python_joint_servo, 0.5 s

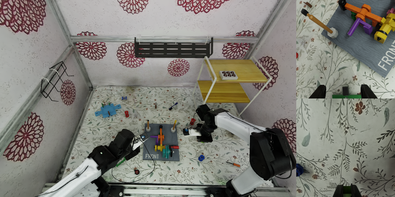R joints 16 98 62 -56 -5 -71, 270 -212 59, -3 6 -100, 100 -5 -4, 13. L joints -39 50 33 -33 -5 25, 210 154 139, 56 -34 -75, -78 -52 -35, 43. Camera -74 76 833, 65 2 -76, 2 -100 -1
right.servo_j([0.287, 1.702, 1.082, -0.977, -0.089, -1.236])
right.gripper.move(0.013)
left.servo_j([-0.686, 0.870, 0.574, -0.576, -0.091, 0.441])
left.gripper.move(0.043)

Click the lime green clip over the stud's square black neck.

right.servo_j([0.235, 1.497, 0.939, -0.865, -0.559, -1.269])
right.gripper.move(0.000)
